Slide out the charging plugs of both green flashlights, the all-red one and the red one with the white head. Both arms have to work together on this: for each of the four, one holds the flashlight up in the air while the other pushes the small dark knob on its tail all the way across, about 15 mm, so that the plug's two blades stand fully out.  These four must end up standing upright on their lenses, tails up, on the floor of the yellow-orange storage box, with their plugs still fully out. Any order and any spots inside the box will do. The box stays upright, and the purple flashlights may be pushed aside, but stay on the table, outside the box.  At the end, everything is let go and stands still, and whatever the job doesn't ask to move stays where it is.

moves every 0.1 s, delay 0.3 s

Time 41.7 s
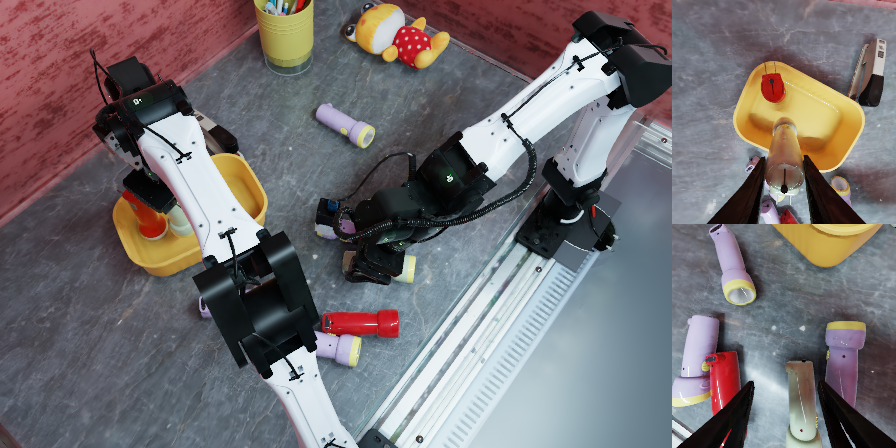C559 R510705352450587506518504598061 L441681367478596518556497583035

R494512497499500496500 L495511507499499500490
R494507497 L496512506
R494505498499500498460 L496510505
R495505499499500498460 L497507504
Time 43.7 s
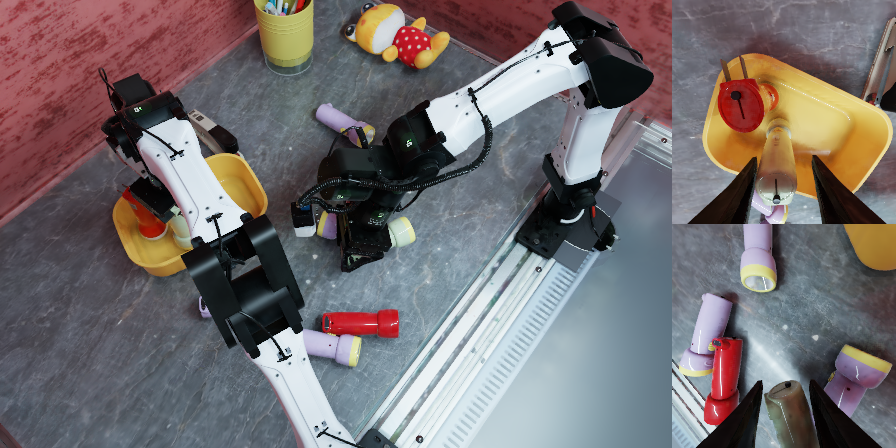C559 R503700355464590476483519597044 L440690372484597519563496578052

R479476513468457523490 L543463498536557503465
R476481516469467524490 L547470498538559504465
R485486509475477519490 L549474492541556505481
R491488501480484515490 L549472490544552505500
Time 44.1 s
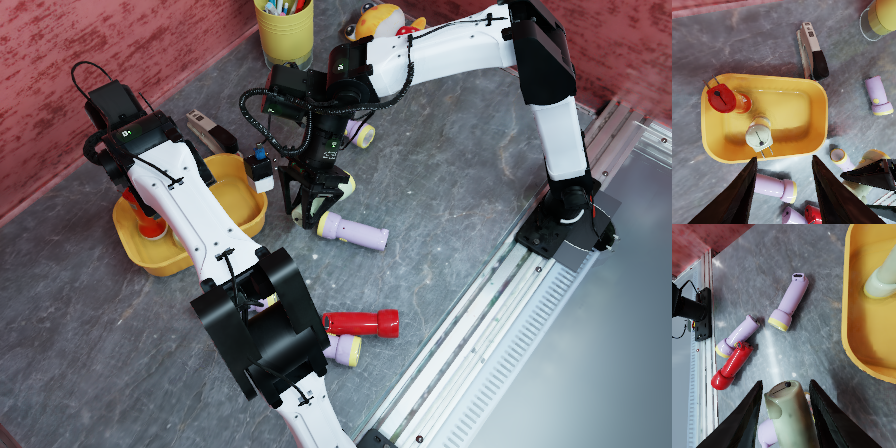C559 R487690365471573438439535571044 L448676369500588547587477543044

R501484493486489510490 L544476486543543503500
R505480487490492507490 L539480484540536501500
R505479488493495505490 L529481488532526501500
R504481490494497503490 L522480491526518501500
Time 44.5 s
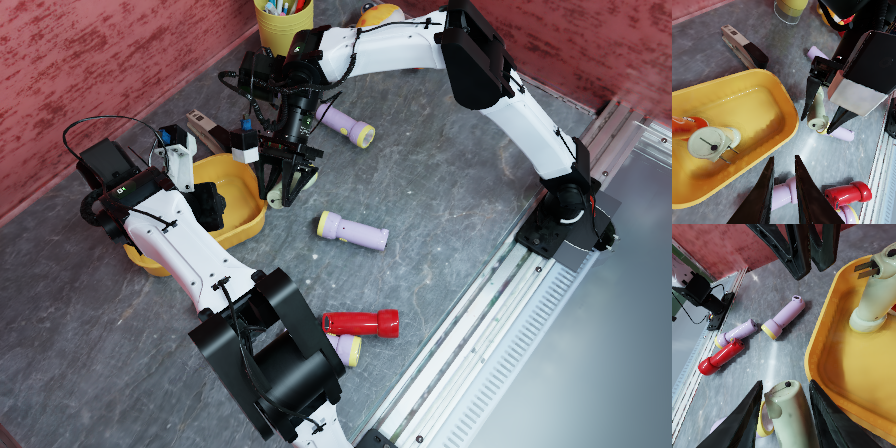C559 R478693374475555421421536550044 L460679363530572562595468492018

R504483491495497503490 L515475497521512502500
R504483491495498502490 L512474499516508502500
R503485493496498502490 L509473500513505502500
R501487494497499502490 L508474499511504501500
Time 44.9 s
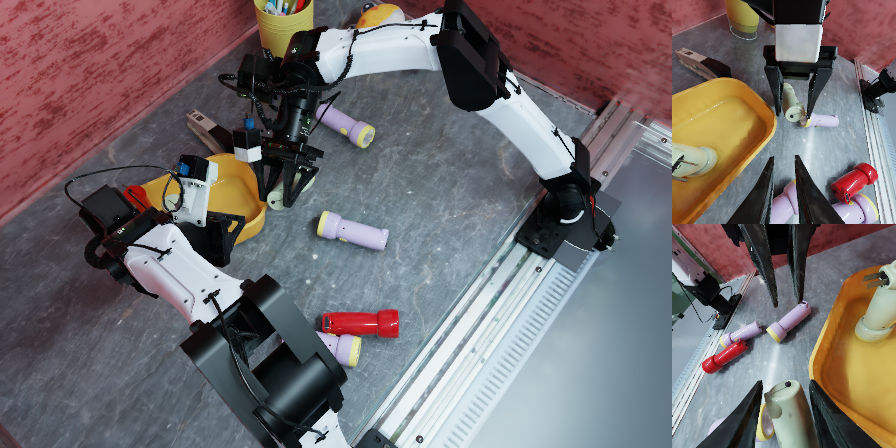C559 R479692373476552418418535546044 L467683359546557568589470465018

R501489496 L508475498510504501500
R500492498 L508475498510503501500
R500493500 L507479498508503500500
R500494500 L505486499505502499500
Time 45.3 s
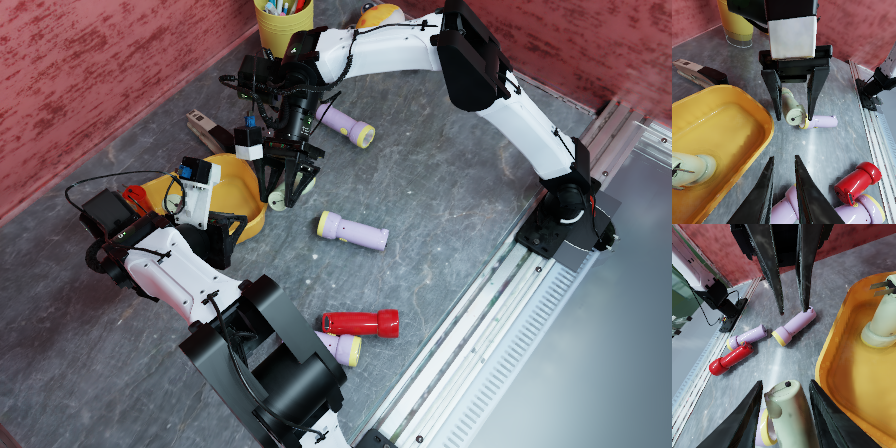C559 R479690371477548415417537543044 L467682359547554569588473461018

R500494501 L502495500
R500496501
hold
L499502500
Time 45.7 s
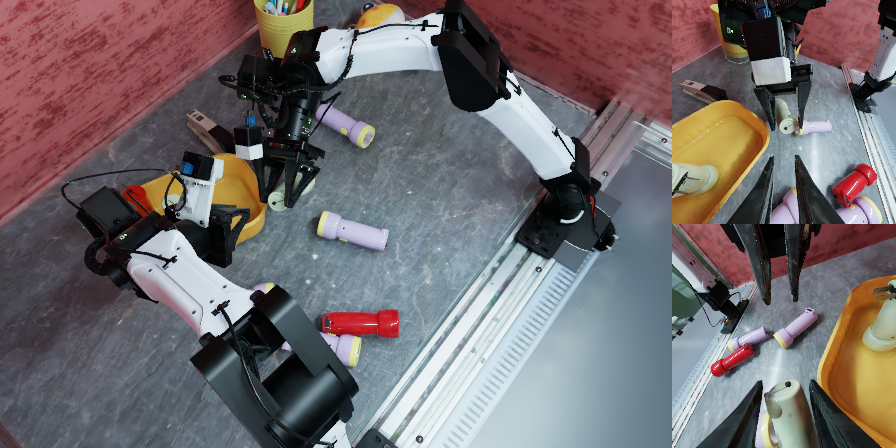C559 R479689370477547415417536543044 L469676359549549572587477457018

R500503501 L499502500
R500503501 L499502500
R500503501 L499502501
R500503501 L499502501
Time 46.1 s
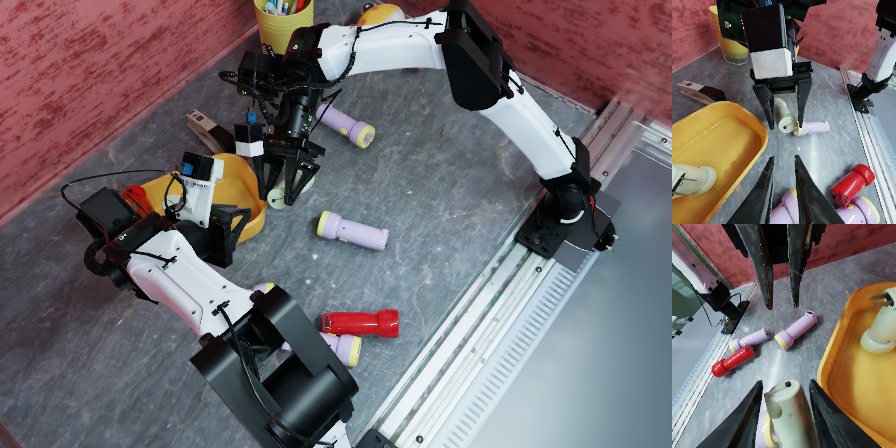C559 R479687370476547415417535543044 L470675359550548572587476456018

R500503500 L498502501
R500503500 L498501501
R500503500 L499501501
R501503500 L499502501
R501503500 L499503500
R501502500 L499502500
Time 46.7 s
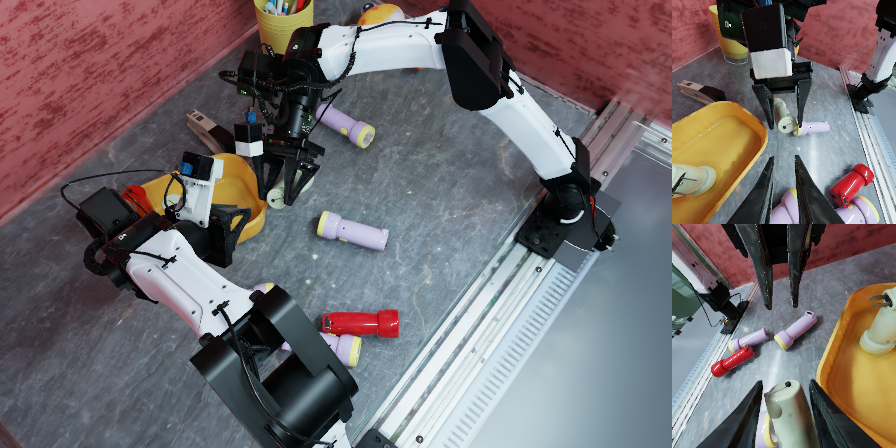C559 R479687370476547415416535543044 L469675359550548572587476456018

hold
hold
hold
R500508508508503499490
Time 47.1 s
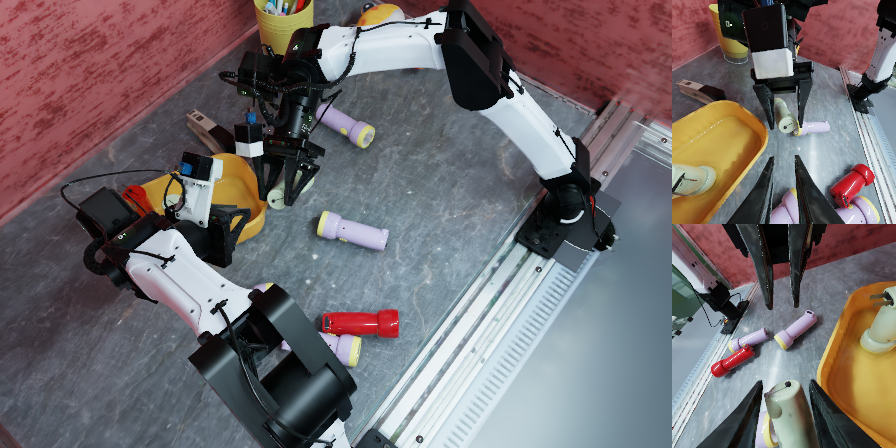C559 R479688370476547415417535543044 L469676359550548572587476456018

R500515516515505498490
R509520528526511496490
R516521538533516494490
R517521546539520493490
R509521552542522493490
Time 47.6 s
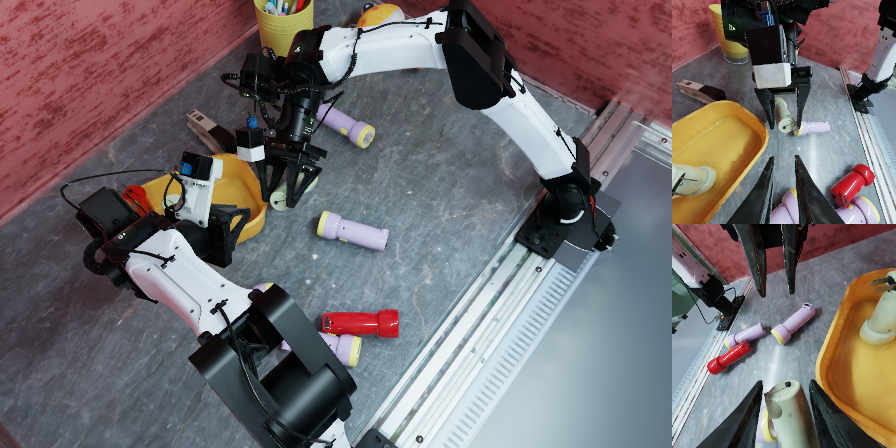C559 R481691372476554419419535547044 L469676359550548572587476456018

R489530546538519494490
R476539539532516493490
R476545526522511493490
R479549517513506492490
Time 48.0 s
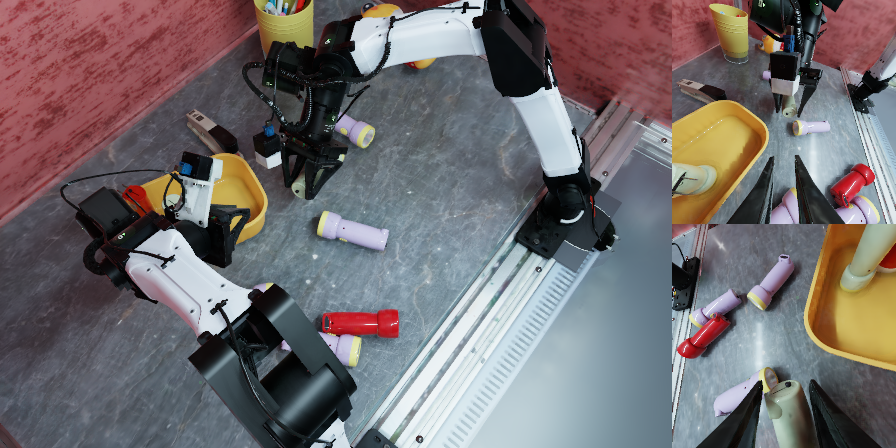C559 R488696382471579446431522569043 L469676359550549572587476457018

R489544513508504493490
R492535510505503494490
R493524508504502497490
R492519506503501498490
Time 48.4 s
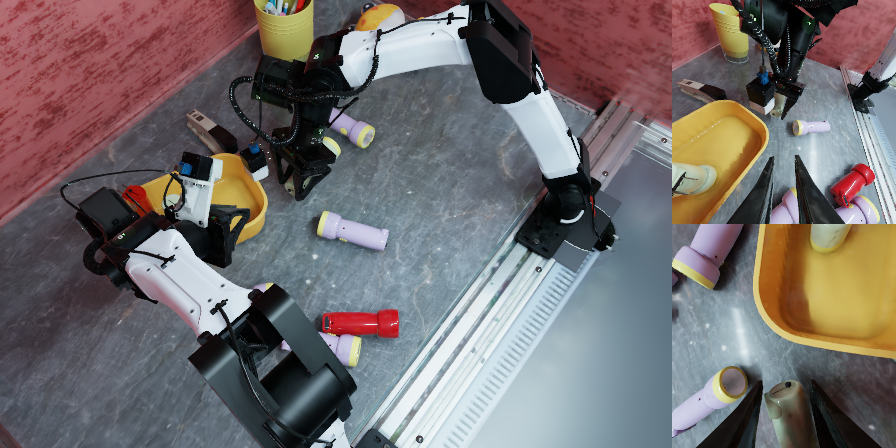C559 R484707388474590465439513578043 L469676359550549572587476457018

R491516505
R492514505
R493512505
R494510504
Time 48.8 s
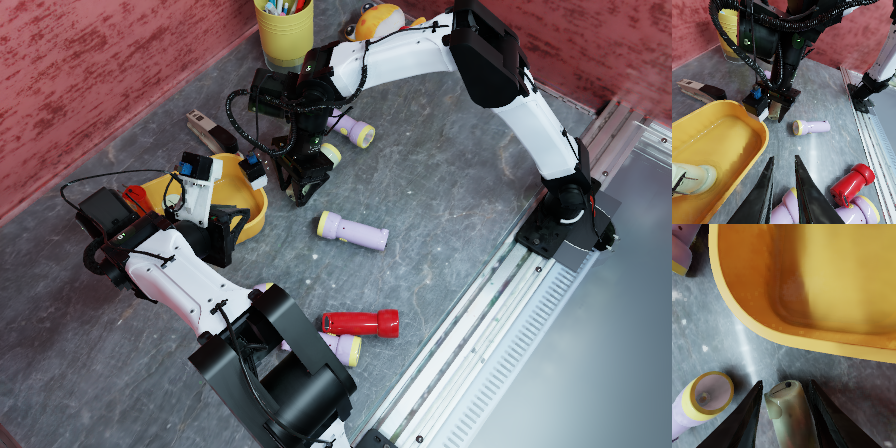C559 R484712389477591467441514579043 L469676359549549572587476457018

R494510504502500500517
R494510504502500500517
R495510504502500500516
R497508503
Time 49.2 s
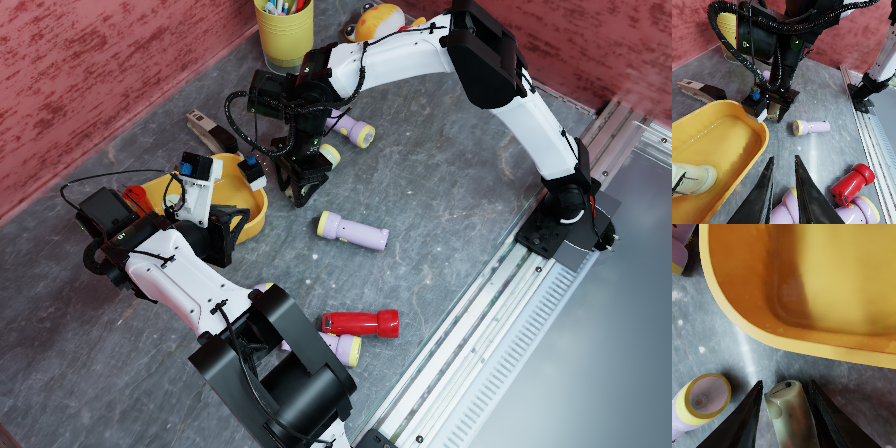C559 R483713389477592467441514579044 L469676359549549572587476457018

R499505502
R500503501
R501503500
R501503500
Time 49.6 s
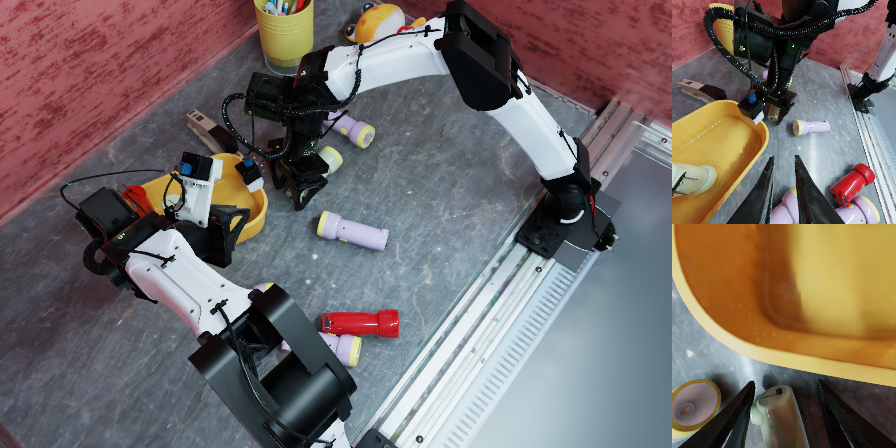C559 R482715390477592468441513580059 L469676359549549572587476457018

R500496500500498501500
R499489499501496504500
R501477503503489509500
R503465507504483515500
R512462520506480516500
R520460531506479517500
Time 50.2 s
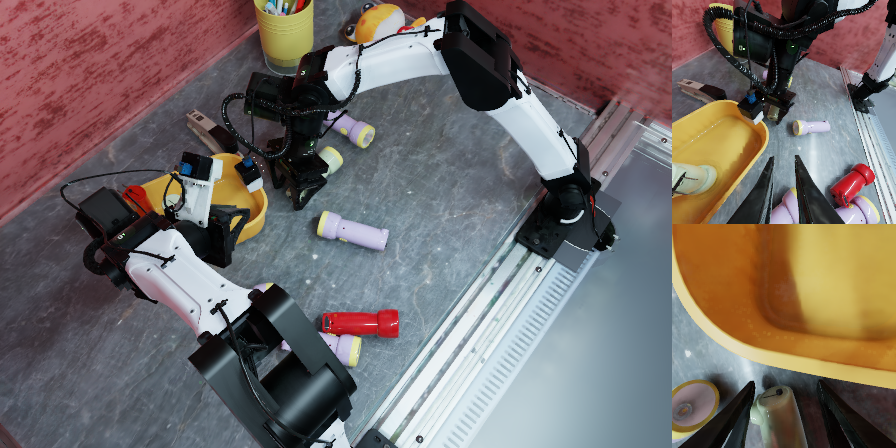C559 R481715390477592468440512579059 L469676359549549572587476457018

R519467531505484514500
R517477523503487511500
R511484507501490507500
R507485497500492505500
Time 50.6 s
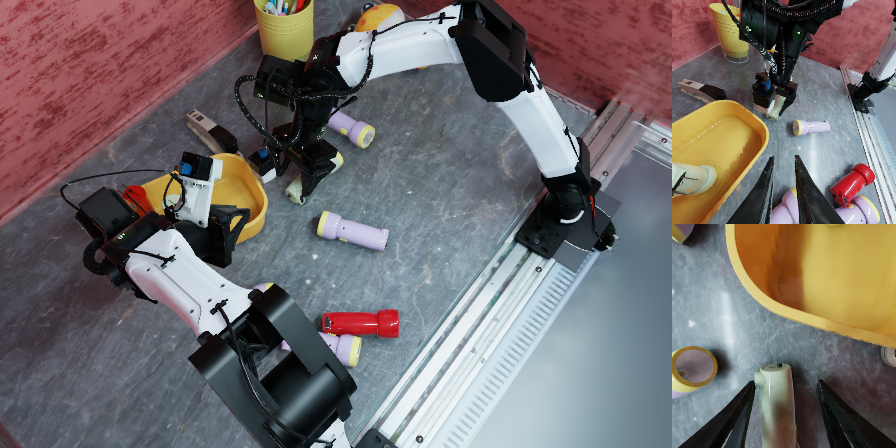C559 R485710397472591470427500569059 L469676359549549572587476457018

R504483494499495505500
R503483494498497504500
R503483494498497504500
R503482494498498504500
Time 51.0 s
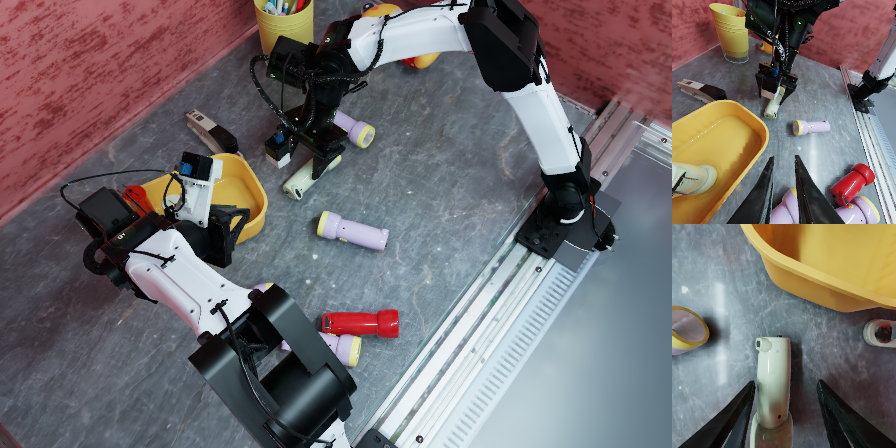C559 R487709403471591471423495563059 L469676359549549572587476457018

R503484495498498503500
R502489496
R502496498
R503502499
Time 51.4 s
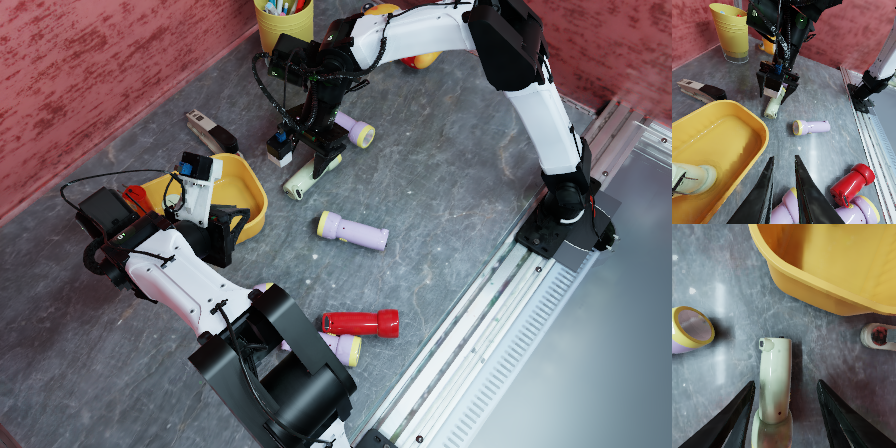C559 R488707402469590470422494562059 L469676359549549572587476457018

R502503500
R501503500
R501502501
R500502501
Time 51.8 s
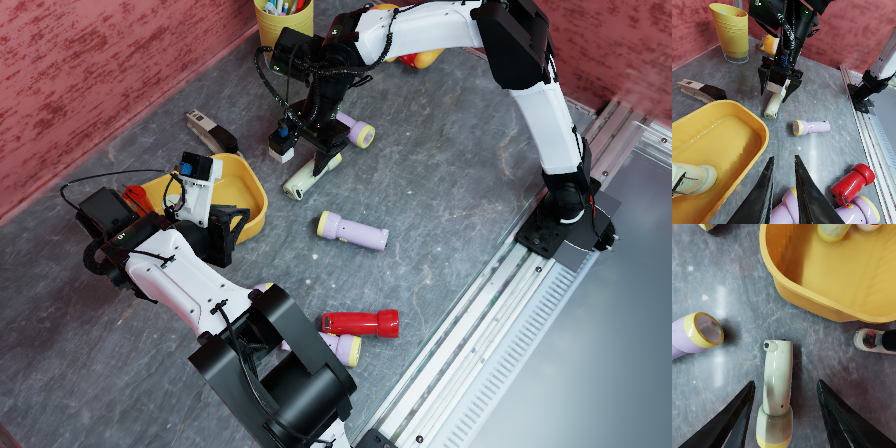C559 R488704401468589469421493561059 L469676359549549572587476457018

R500502501
R499502500
R499502501
R499502501
R499502501
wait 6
R502500502500505501500 L507501506497502497500
R505498504499510501500 L513501511495503493500
R507509502499509499500 L523503529494508492500
R505513499499507497500 L532507543493512491500
R498513499500504498500 L531508542495512493500
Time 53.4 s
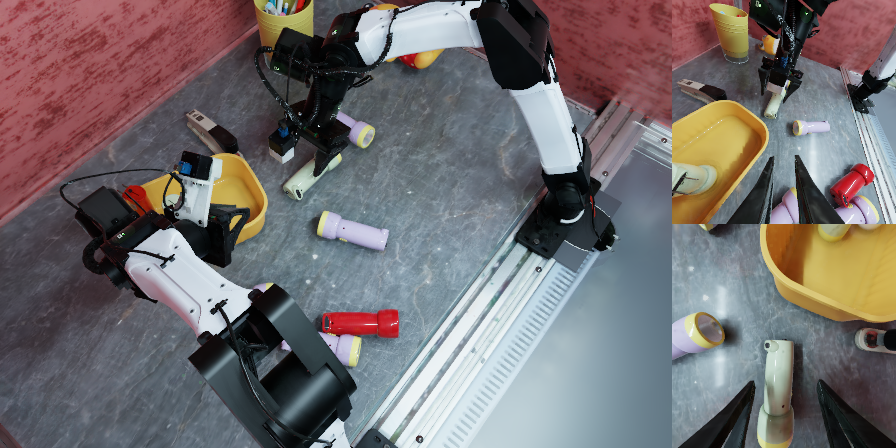C559 R488705401468589468422494562059 L469675359550549572587476457018

R496519499500502497500 L525508531496509494500
R498523499500502495500 L515505514497504495500
R499522499500501495500 L507503505498501496500
R497511499 L505503501498501497500
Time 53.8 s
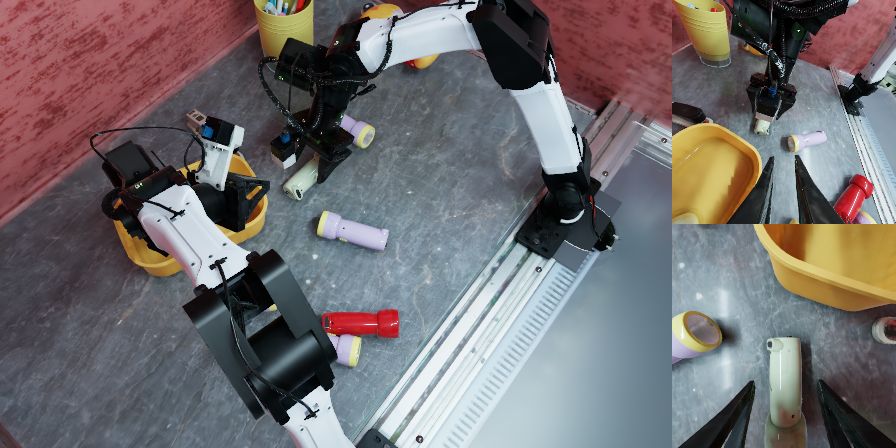C559 R490709400469590468425498566059 L477676372560549563580470447018

R495501500 L504503501498501497500
R496499500502500501460 L504503501498501497500
R497500500501500500460 L504503501499501497500
R497501500501500500460 L504504501
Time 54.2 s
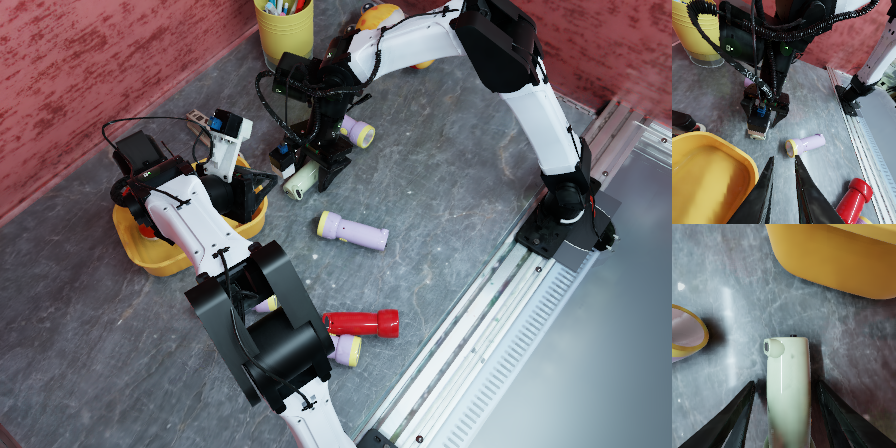C559 R490715400473591467426502567059 L479676374562549561578469446018

R498501500501500500464 L503502500
R499501499501500500464 L502501500
R499501499501501500464
hold
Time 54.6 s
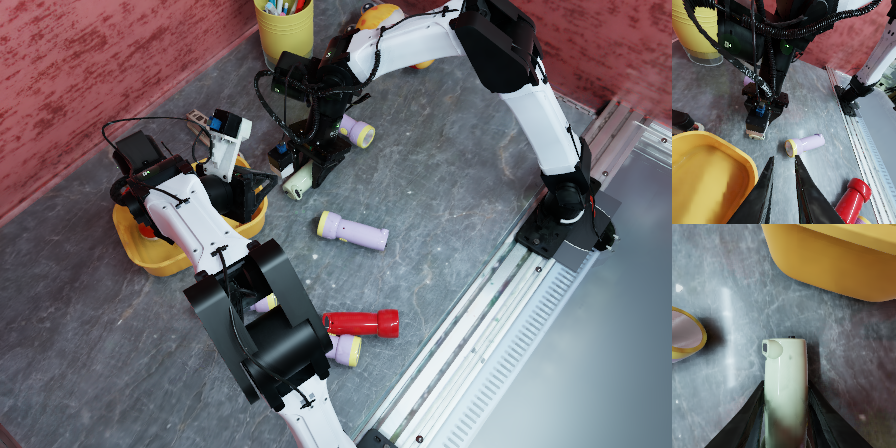C559 R490715400473591467426502567036 L479677374563549561578467446018

hold
R498494502500502502490
R495486503500503505490
R487463500496507515490
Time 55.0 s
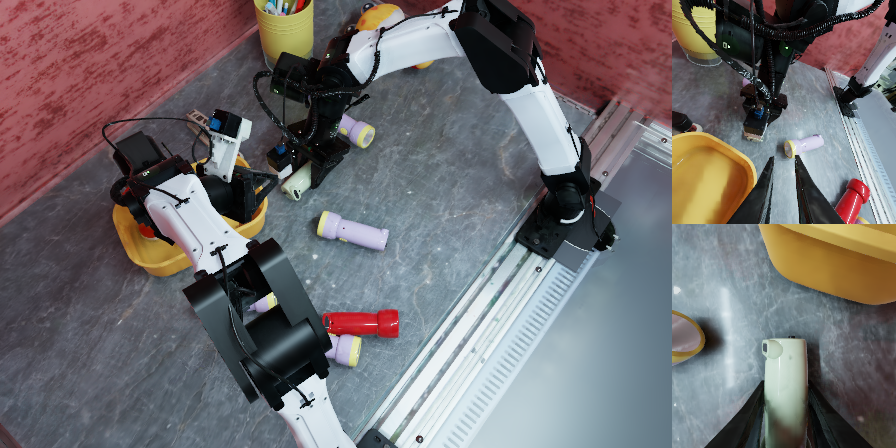C559 R489715400472591468426501567036 L479677374563548561577466446018

R479440498493510525490
R487423483484512532490
R493413469477511537490
R504426461474506533490
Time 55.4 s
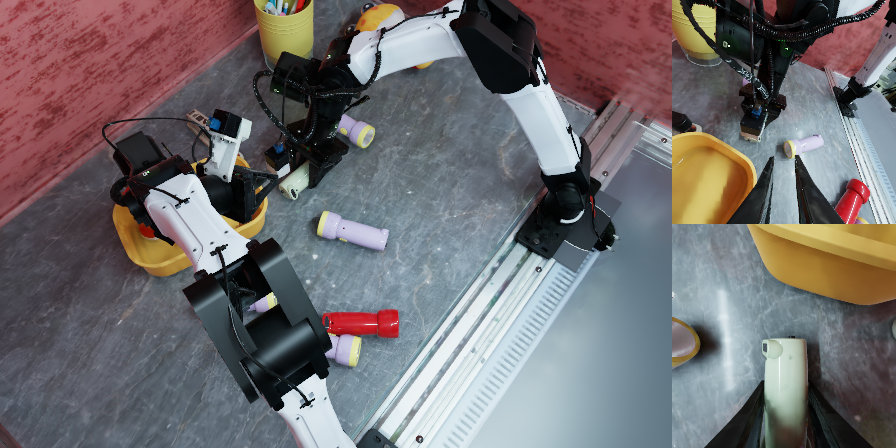C559 R488714400469590469428499570036 L479677374563548561577466446018

R507442461474501528490
R504459469480498521490
R503469475485497516490
R499471484491497513490
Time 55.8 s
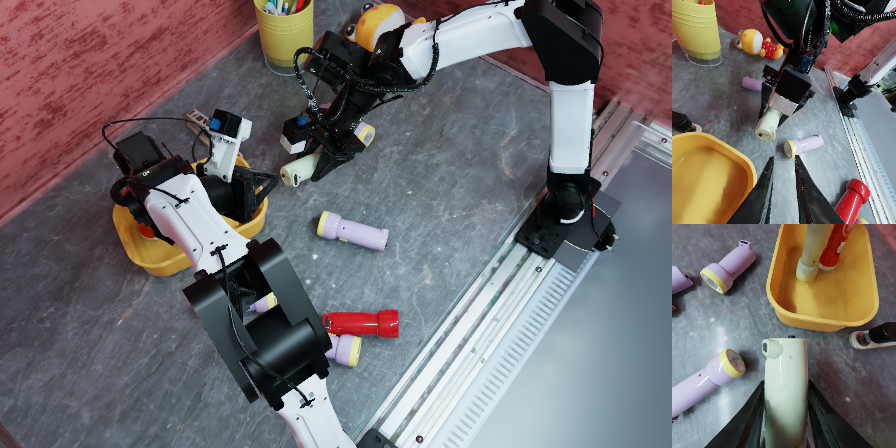C559 R491698392443572461439495579036 L479677374563548561577466446018

R497472491494497511490
R496473495497497510490
R497476496498497509490
R498477496498498509490
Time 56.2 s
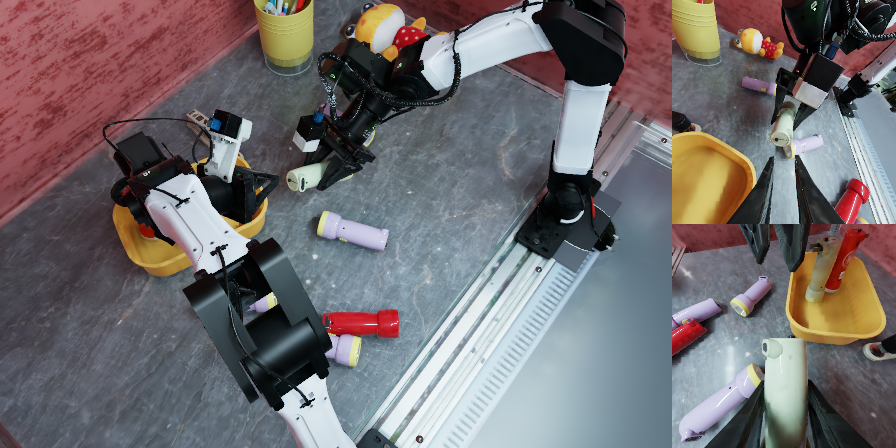C559 R493695386438562452439501580036 L479677374563548561577466446018

R498477497499498508490
R499481497499498507490
R500489498499498504490
R500497500
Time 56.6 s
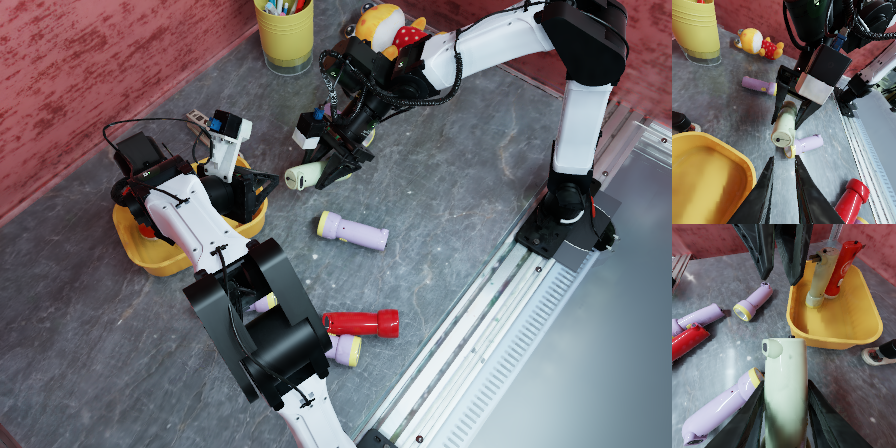C559 R492692385436559450439500579036 L479677374563548561577466446018

R501502501
R501503501
R500503501
R500504501
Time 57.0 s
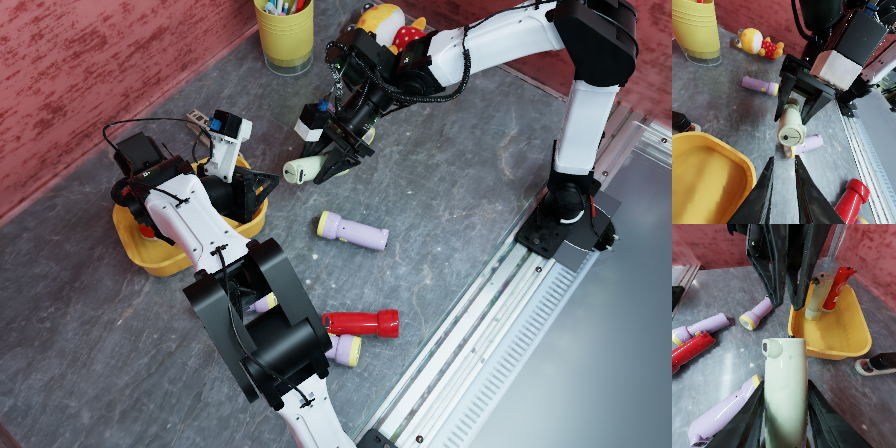C559 R492688384434555448437498578036 L479677374563548561577466446018

R500503501
R500503501
R500503501
R500503500
R500503500
R500503501
R500503501
R500502500
R500502500
R500502501
R500502501
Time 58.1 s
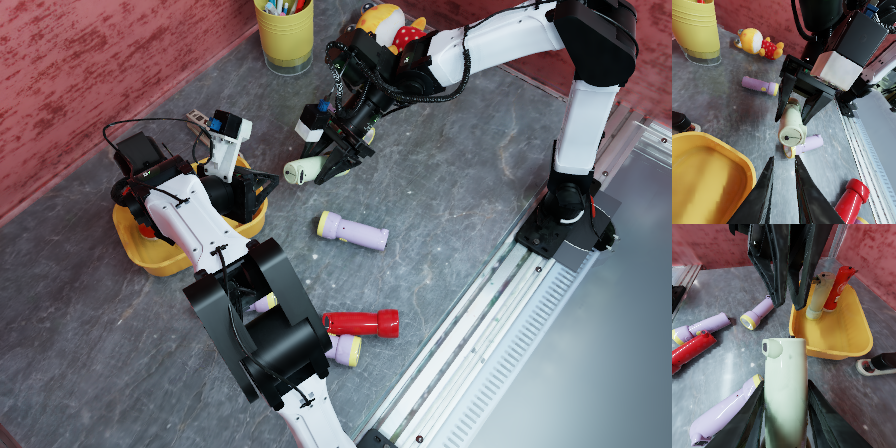C559 R492688384434555448437498577036 L479677374564548561577466446018

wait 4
L506501504501503502500
L511502508503506503500
L514504510502506503500
L512504511502506502500
L506501511502504503500
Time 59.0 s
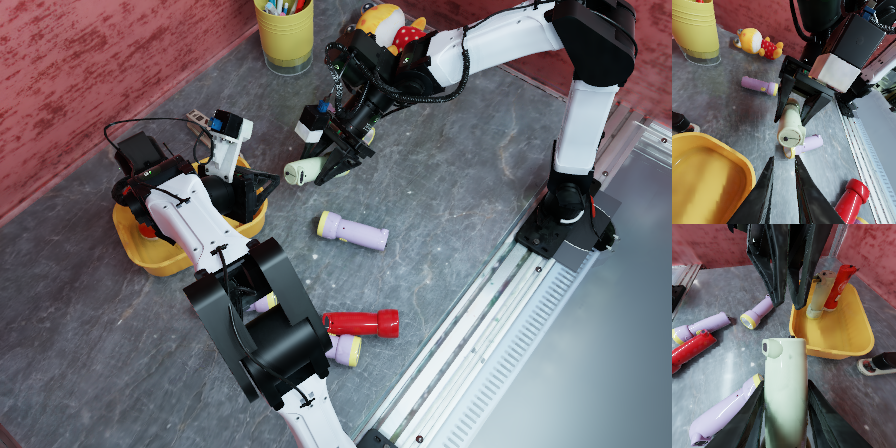C559 R492688384435555448437498577036 L480677375564548560576466445018

L502499510503503503500
L500496507503502503500
L498495505503501503500
L497494505503501503500
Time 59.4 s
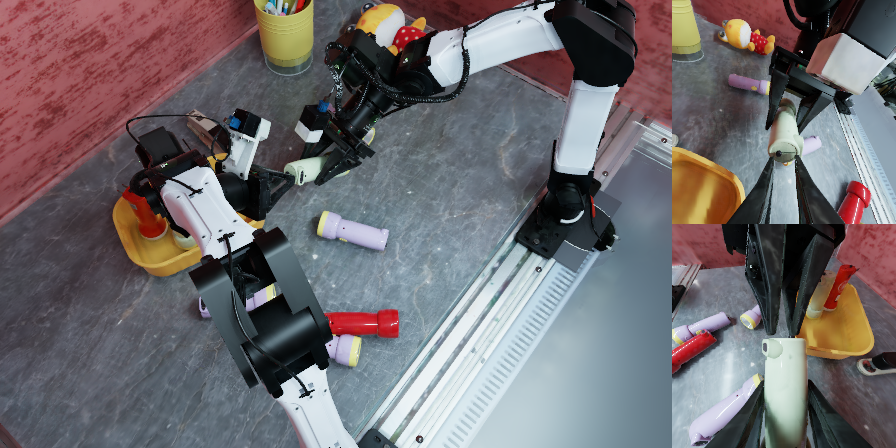C559 R492688384435555448437498577036 L485681377568548555573464442018

L497494504503500503500
L497494504503500503500
L497494504503500503500
L498495503503500502500
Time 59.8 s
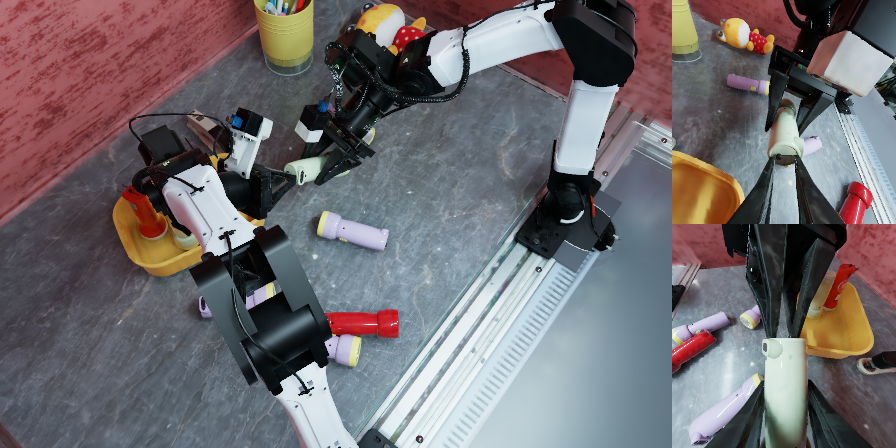C559 R492688384435555448437498578036 L485681377568548555573464441018

L498495503502500502500
L498496502
L499497501
hold
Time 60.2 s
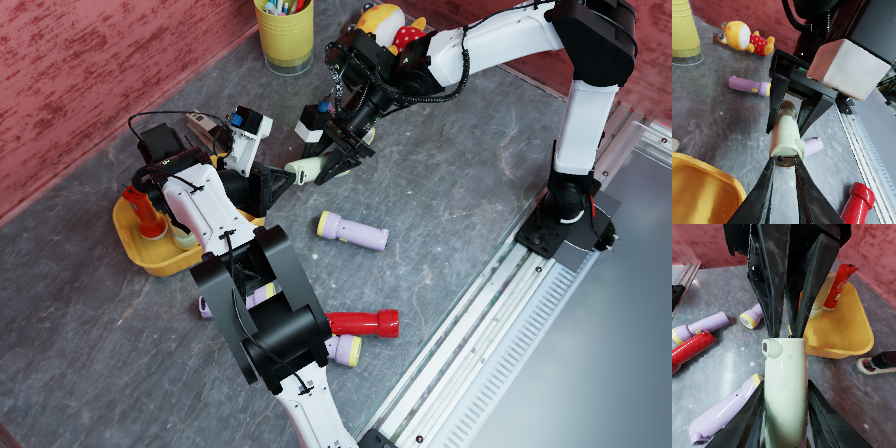C559 R492688384435555448437498578036 L485680378568548556573466440018

hold
hold
L504502501500501500500
L507504503499502500500
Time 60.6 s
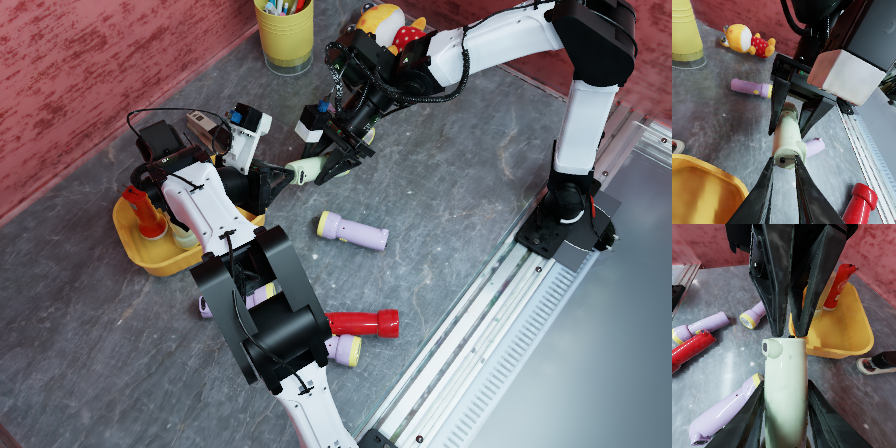C559 R492688384435555448437498578036 L485680379567548556573468440018

L509507504499503499500
L510510505498504499500
L517506498498503496500
L524502490498503493500
R498498498 L533495479496504489500
R496494498500500503490 L539485473495506486500
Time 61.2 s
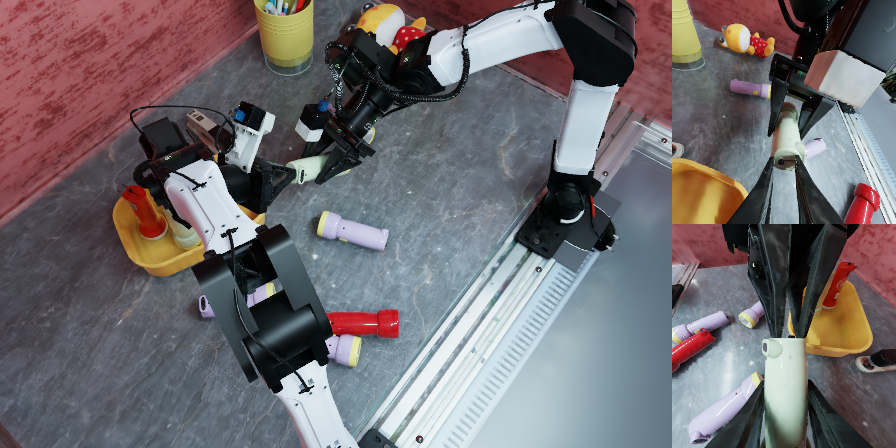C559 R492689385435556449438499578036 L485680380567549556573469439018

R494492501501501504490 L543477471495508484500
R493492503501502504490 L547475470495509481500
R494494504501502504490 L542479474495508482500
R494495505502502503490 L538482479496507483500
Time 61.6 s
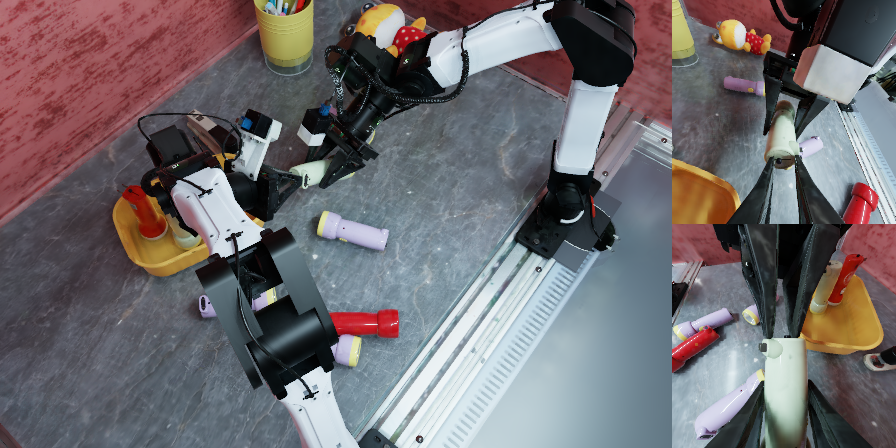C559 R494690384437557447436501577036 L488681377568549555572468439018

R493495508503504503490 L525488490497506487500
R492495508504504503490 L513492499499504491500
R492495508504504503490 L503494503500503494506
R493497508503504502490 L495496507501502497506
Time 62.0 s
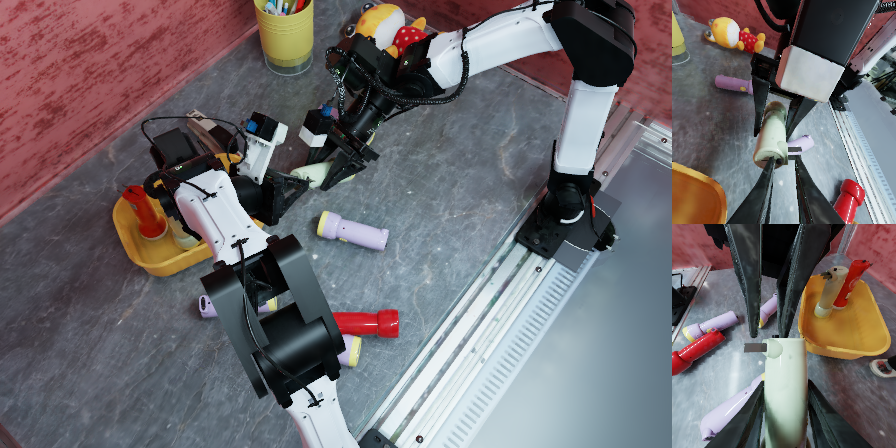C559 R494690382438555444434502575036 L490679374569549553571467438018

R496498507502504500490 L492495501500502497511
R499499503 L489493495500501497508
R502500500 L489497495493494494529
R504501498 L489502499486487491525
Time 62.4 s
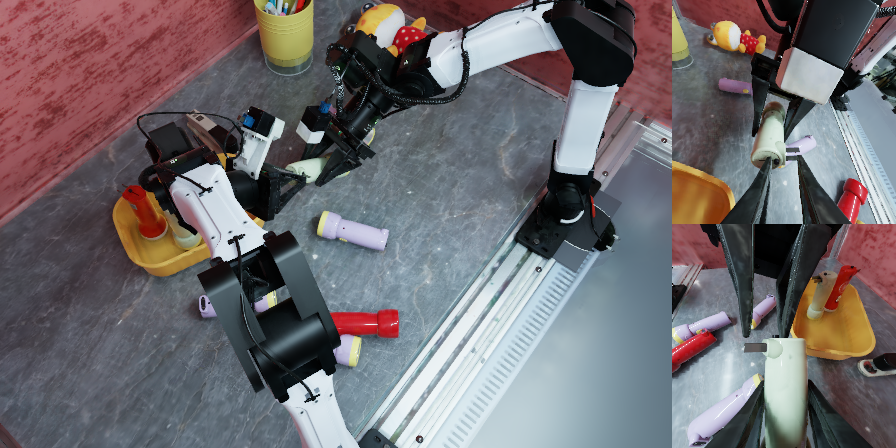C559 R492689384434554448437497577036 L489678376569549553571468437025

R504501497 L492506502478478487514
R505501497 L493508503473471485500
R504500497 L495506501471464482500
R503500498 L494499502471459481500
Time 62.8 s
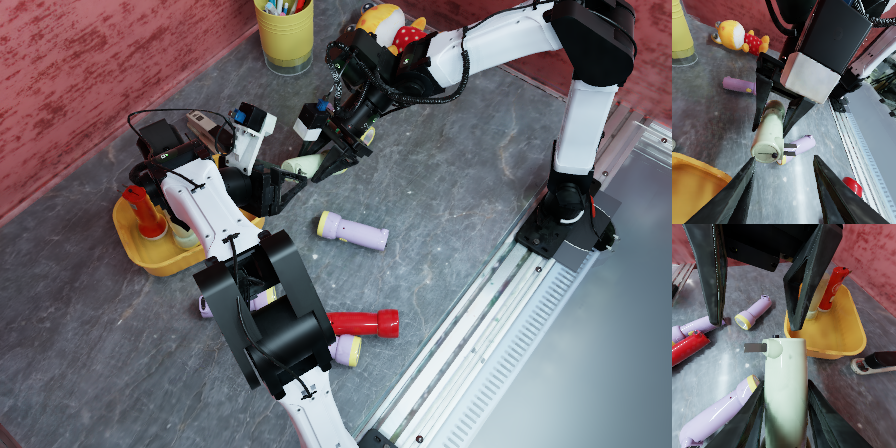C559 R491688385433555450438496579036 L486677376568550554573463442055

R502499498 L495493504474455479500
R501498498 L493492506476452478500
R500497498 L491492506479450474500
R500497498 L489490507483449472500
